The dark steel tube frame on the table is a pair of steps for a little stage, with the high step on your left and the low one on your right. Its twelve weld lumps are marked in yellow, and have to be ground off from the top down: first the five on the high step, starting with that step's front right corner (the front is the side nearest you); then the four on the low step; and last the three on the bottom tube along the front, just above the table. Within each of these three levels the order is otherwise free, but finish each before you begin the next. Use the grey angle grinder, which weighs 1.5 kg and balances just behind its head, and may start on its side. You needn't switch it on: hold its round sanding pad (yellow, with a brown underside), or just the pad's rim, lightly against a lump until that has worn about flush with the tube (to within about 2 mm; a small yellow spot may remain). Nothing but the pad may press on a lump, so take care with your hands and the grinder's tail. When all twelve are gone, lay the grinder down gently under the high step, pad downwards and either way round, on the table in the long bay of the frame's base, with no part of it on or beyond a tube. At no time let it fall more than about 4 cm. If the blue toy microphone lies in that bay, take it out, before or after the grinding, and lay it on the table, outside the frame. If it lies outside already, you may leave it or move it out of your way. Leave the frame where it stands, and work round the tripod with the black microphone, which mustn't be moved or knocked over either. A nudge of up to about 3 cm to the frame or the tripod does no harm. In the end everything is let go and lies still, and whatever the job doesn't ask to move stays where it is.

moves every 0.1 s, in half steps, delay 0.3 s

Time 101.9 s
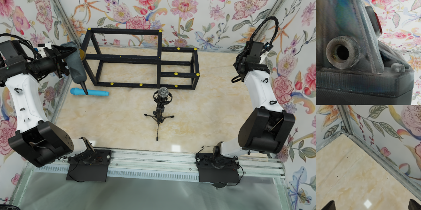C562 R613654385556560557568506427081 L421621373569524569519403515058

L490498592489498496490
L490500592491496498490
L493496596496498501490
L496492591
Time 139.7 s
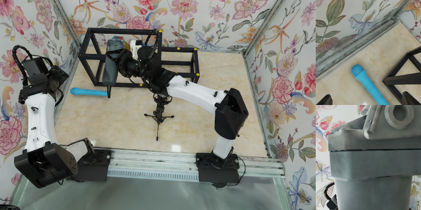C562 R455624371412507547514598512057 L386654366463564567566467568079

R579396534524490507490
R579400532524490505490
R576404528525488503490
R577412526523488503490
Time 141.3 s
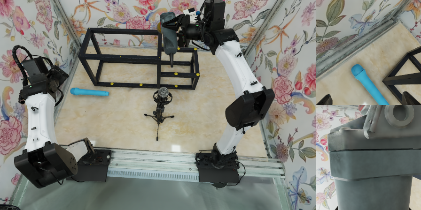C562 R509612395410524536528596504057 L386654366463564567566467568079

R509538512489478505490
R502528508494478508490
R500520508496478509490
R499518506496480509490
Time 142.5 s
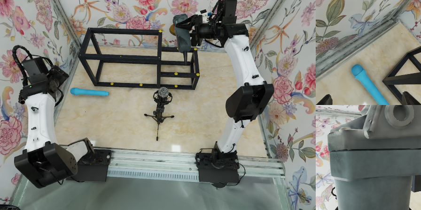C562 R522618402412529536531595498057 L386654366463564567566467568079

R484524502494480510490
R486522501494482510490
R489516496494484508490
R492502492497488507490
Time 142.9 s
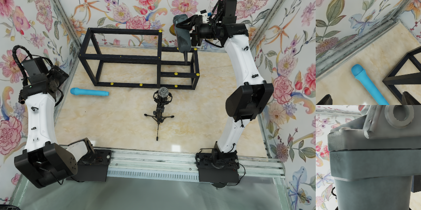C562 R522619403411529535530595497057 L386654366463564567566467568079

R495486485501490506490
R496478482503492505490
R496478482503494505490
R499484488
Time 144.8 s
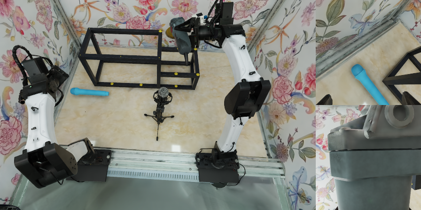C562 R521621402407526527526596496057 L386654366463564567566467568079

R469474536508508500490
R446470553515508501490
R427472570521508501490
R427488570519504502490
R435522568515504501490
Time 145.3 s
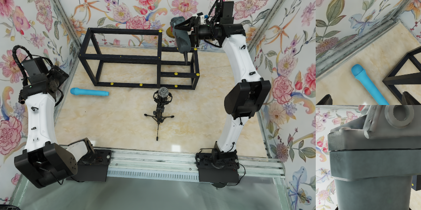C562 R520619403408526529526596495057 L386654366463564567566467568079

R450546569510506500490
R469564564503510497490
R483574559499510496490
R490596556484514493490
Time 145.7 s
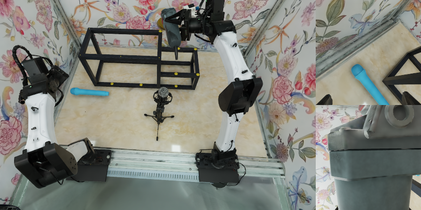C562 R509615406407522528524597504057 L386654366463564567566467568079

R492612555472516492490
R492606555472516492490
R492614549469514491490
R495620540467514489490
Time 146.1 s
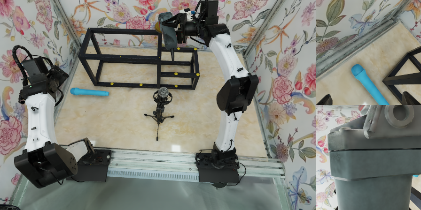C562 R507622409407523528524597500057 L386654366463564567566467568079

R495600526473510490490
R498592519473510490490
R501590514471510490490
R502590510469510491490
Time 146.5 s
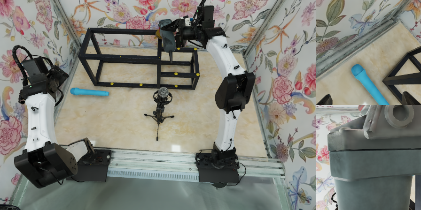C562 R507630412408527529525596491057 L386654366463564567566467568079

R505588505467512491490
R506586499465512489490
R507584494463512490490
R508584492459512489490
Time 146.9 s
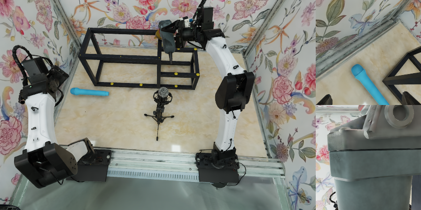C562 R507631413408526529526596493057 L386654366463564567566467568079

R510584490457512489490
R511584485455512490490
R510584481453512490490
R512584481451512491490
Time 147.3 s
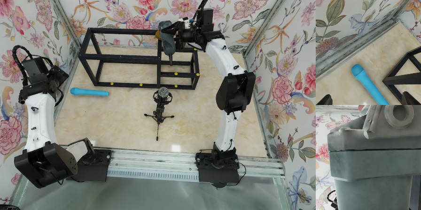C562 R507632412408526529526597496057 L386654366463564567566467568079

R508560488461510492490
R505538495474506494490
R503516497487504495490
R502492498497502497490
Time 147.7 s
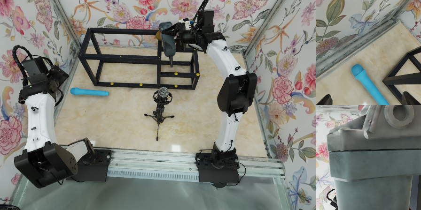C562 R508632410408526529526596496057 L386654366463564567566467568079

R501458494506500499490
R500422492515498501490
R520412487518498500490
R538410487525496501490
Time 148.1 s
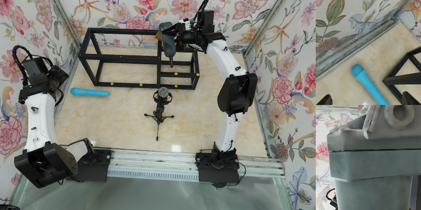C562 R508632410408526529527596496057 L386654366463564567566467568079

R564442492526496498490
R585474493522498497490
R576486493520500498490
R564510492516498498490
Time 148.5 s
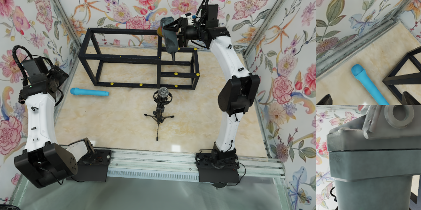C562 R511625408408525529526596500057 L386654366463564567566467568079

R546532488510494500490
R530540489508490500490
R519550494507486503490
R516554497507486505490
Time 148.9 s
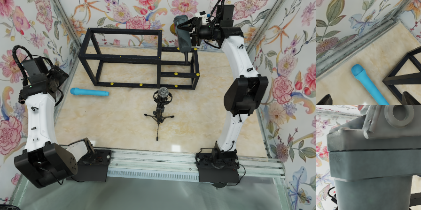C562 R526627411410525535528596503057 L386654366463564567566467568079

R512558499507486505490
R513564501503488505490
R509560502501490506490
R503554503499488506490
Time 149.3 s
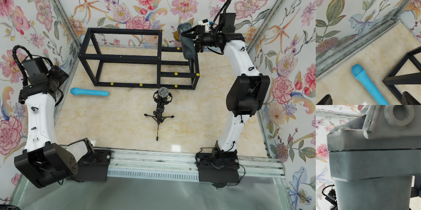C562 R530636410410527533529596502057 L386654366463564567566467568079

R498550502499486506490
R494544501499486506490
R494548499495486507490
R494554499492488508490
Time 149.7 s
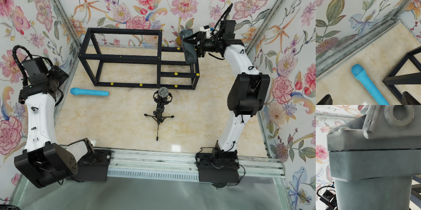C562 R534643411410528534530595501057 L386654366463564567566467568079

R494558501488488509490
R494560501486490509490
R496558501485490507490
R496556499485490507490
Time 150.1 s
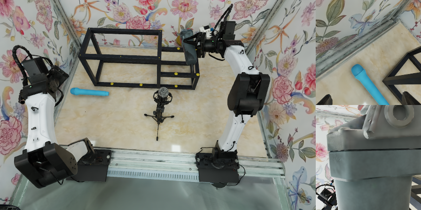C562 R534644411410527534530595504057 L386654366463564567566467568079

R494548499488490509490
R493544497488490509490
R491542498488490509490
R491538498488488509490
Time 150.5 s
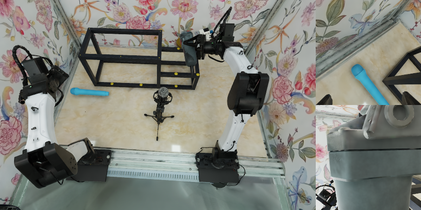C562 R534647411410527534530595502057 L386654366463564567566467568079

R491536498490488508490
R491536498490488508490
R493532497489490507490
R495518497493494504490
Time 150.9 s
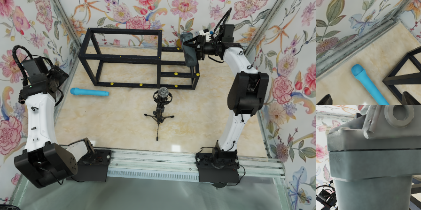C562 R534649411410527533529596502057 L386654366463564567566467568079

R494500493498496502490
R496484491
R496482491
R496482493
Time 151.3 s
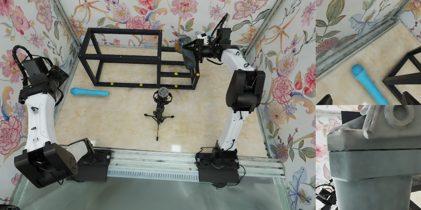C562 R534655412408527530528596497057 L386654366463564567566467568079

R496484493
R499484494
R499484494
R499486494
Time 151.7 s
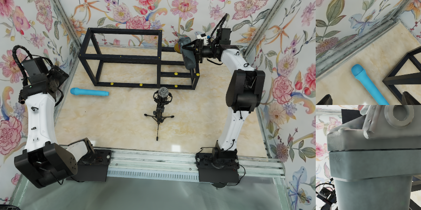C562 R534655412408526529527596498057 L386654366463564567566467568079

R497484495
R499484496
R499484496
R498502498498500500490
R494520499494502499490
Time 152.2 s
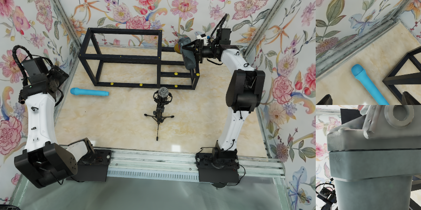C562 R534655411408527528527596497057 L386654366463564567566467568079

R495550503479506497490
R497580507464512496490
R497582507464512496490
R498602502457512493490
R500622498455512492490
R503622495457512491490
R506618492461510490490
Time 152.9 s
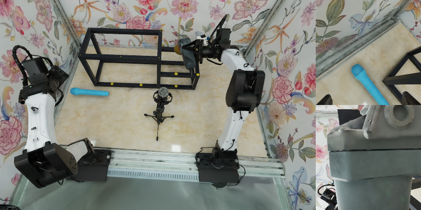C562 R534655411408527528525596492057 L386654366463564567566467568079

R508608490463510490490
R511608485461510490490
R512608481459512491490
R515608476457512491490
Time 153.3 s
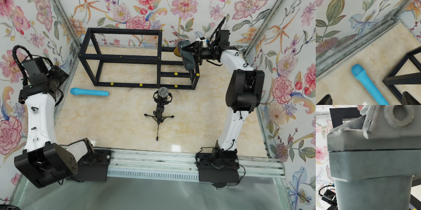C562 R533657410408528527525596488057 L386654366463564567566467568079

R514606470453512492490
R515602466451512492490
R516598464449512493490
R516596462450512495490
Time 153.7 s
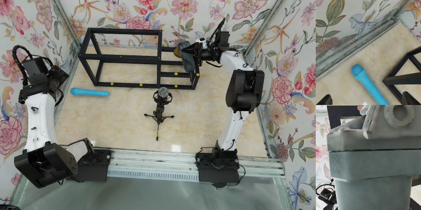C562 R533659409408528527526596491057 L386654366463564567566467568079

R512564473465508498490
R508532482480502500490
R506494488492500502490
R504454491505496503490
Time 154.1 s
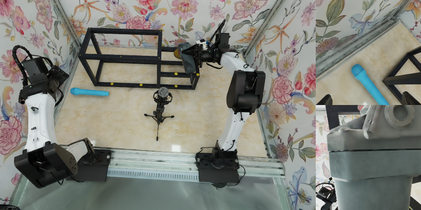C562 R534660407408528527527596492057 L386654366463564567566467568079

R512438489503498503490
R520424489502500502490
R548422493507506503490
R573428498509510504490
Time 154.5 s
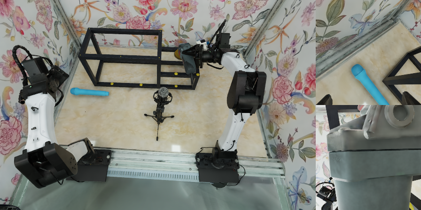C562 R534658406408529527527596491057 L386654366463564567566467568079

R587470503505514503490
R591512512498516502490
R568536511494512501490
R541560511490508502490
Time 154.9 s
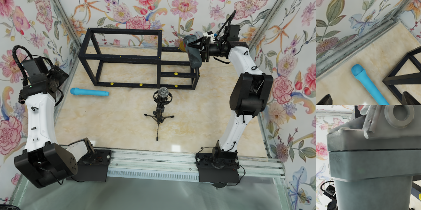C562 R541646407409526532526596496057 L386654366463564567566467568079

R525578513488504503490
R507594511484502503490
R502606510480502504490
R501626514466506504490
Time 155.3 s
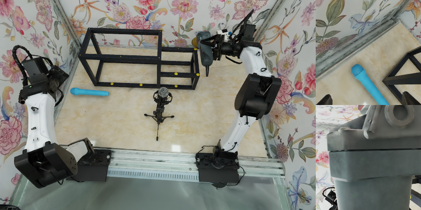C562 R554644409412525541526596498057 L386654366463564567566467568079

R502640518451510503490
R502628520455510502490
R503638514451510501490
R501642504449510499490
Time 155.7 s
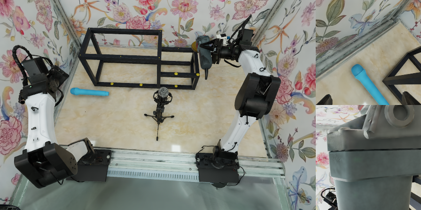C562 R554650408412526540525597494057 L386654366463564567566467568079

R501630494453508500490
R501620485457508499490
R502610481461506500490
R503608477459506501490
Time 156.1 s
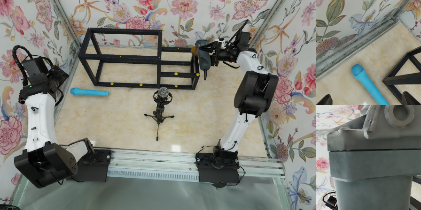C562 R554656410413528540524596485057 L386654366463564567566467568079

R506606472455508502490
R507602468451508503490
R506600462449508503490
R505596458448508504490
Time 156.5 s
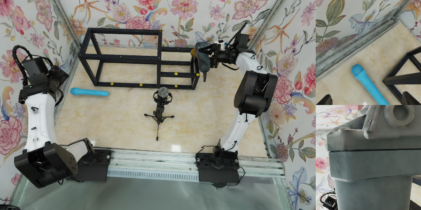C562 R554658409413529540525596486057 L386654366463564567566467568079

R506594454446508506490
R505590450446508506490
R503560458463504508490
R499530469477498509490
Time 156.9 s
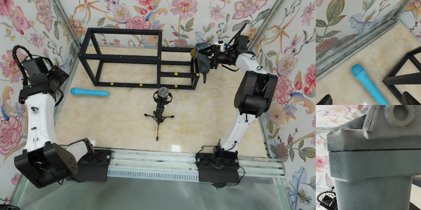C562 R555660408413529540526596488057 L386654366463564567566467568079

R499494478490496508490
R497458484502494508490
R495438470497494507490
R495424460497496507490
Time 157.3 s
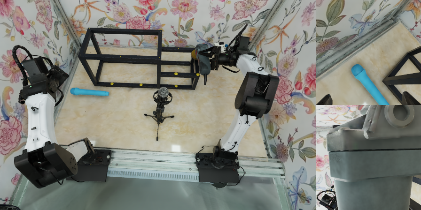C562 R555660406413529539527596488057 L386654366463564567566467568079

R493418430501498506490
R491424406501500506490
R490458392497500507490
R488500390491500506490
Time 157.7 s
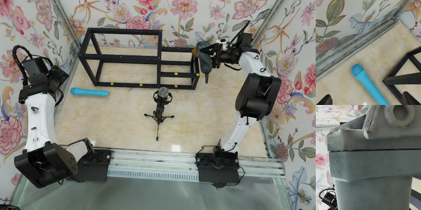C562 R555652404413529540527596489057 L386654366463564567566467568079

R491538412483500508490
R494572426479504507490
R499586433477506505490
R503586438480508504490
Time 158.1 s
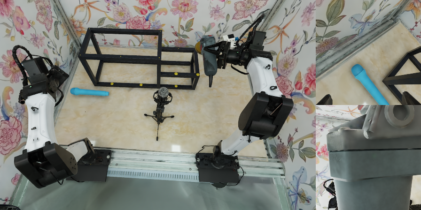C562 R553635387413525543528596501057 L386654366463564567566467568079

R501576449484506503490
R501568461488506503490
R502564473488506503490
R504566483486506503490
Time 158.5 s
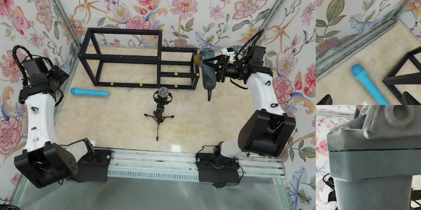C562 R551641373414525544527596497057 L386654366463564567566467568079

R506564490484506503490
R505564497482504504490
R506562501482504504490
R506562501482504504490
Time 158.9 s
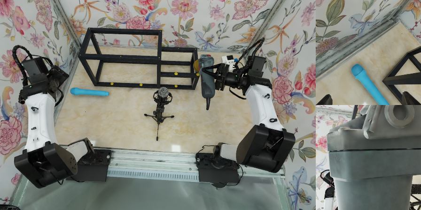C562 R550643365414525545527596499057 L386654366463564567566467568079

R506562499480504504490
R506562499480504504490
R506562501480504504490
R507560505480504504490
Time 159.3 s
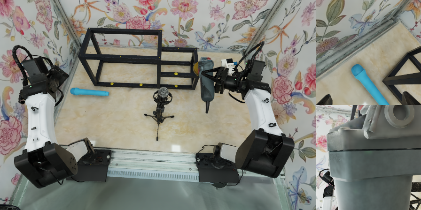C562 R550645363415525546527596499057 L386654366463564567566467568079

R508556508480504504490
R509554512480504504490
R509552512480504504490
R507554515480504504490
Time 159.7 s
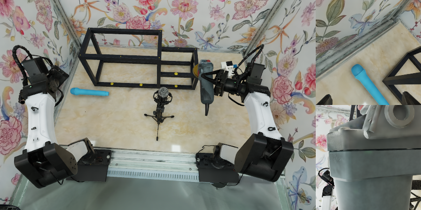C562 R549646361415525546527596499057 L386654366463564567566467568079

R507554515480504504490
R507550513480504504490
R507540513482502504490
R507528511488502501490
R504514507
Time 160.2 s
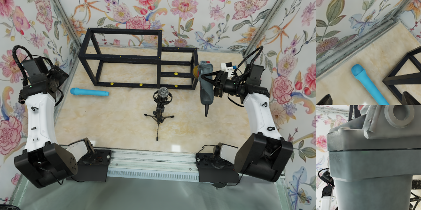C562 R549648361415525546526596497057 L386654366463564567566467568079

R500504502
hold
hold
R501516506500502498490
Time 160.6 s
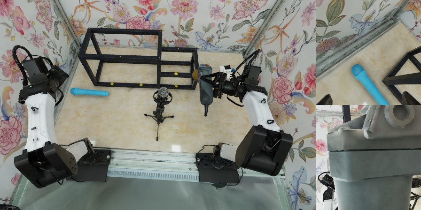C562 R550653362415526545525596490057 L386654366463564567566467568079

R503532514498504498490
R502558516481508498490
R503582516465512500490
R501584504457512501490
R497578488458510503490
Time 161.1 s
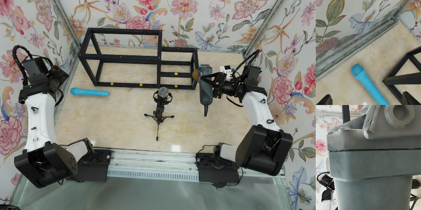C562 R551654363415527546525596490057 L386654366463564567566467568079

R499572478456510504490
R499568469456510504490
R500566465454510504490
R501566459452510505490
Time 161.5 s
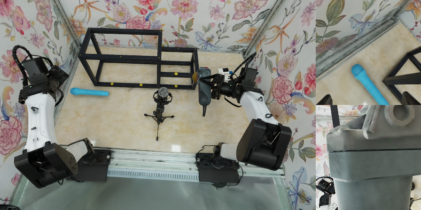C562 R551660365416529546525596486057 L386654366463564567566467568079

R500564453448510506490
R501564449446510508490
R499562443443510509490
R501562440441510509490
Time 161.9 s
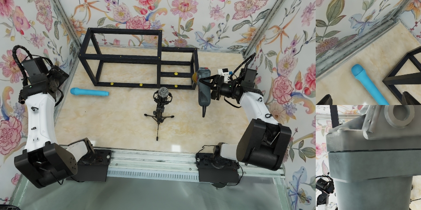C562 R551660364416529546526596488057 L386654366463564567566467568079

R499560441443510511490
R499556441445510512490
R495528452460504513490
R492500463476500513490
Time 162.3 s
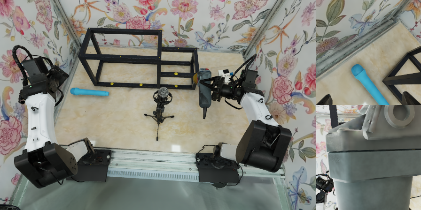C562 R552661362416530546528595489057 L386654366463564567566467568079

R490472472484496512490
R488440476492496512490
R480422484492494510490
R474410494497492507490
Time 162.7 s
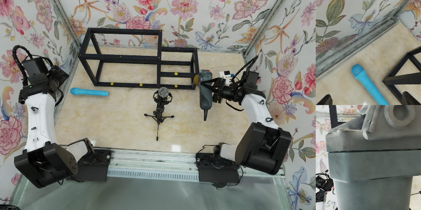C562 R552661361416530546528595489057 L386654366463564567566467568079

R453406509507488503490
R434416517514482499490
R427430522514482497490
R427458529515484495490
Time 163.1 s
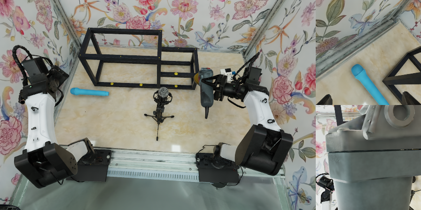C562 R551654361416530544527595486057 L386654366463564567566467568079

R430480542519486494490
R445496545519492494490
R458516542515496495490
R469528536516500497490
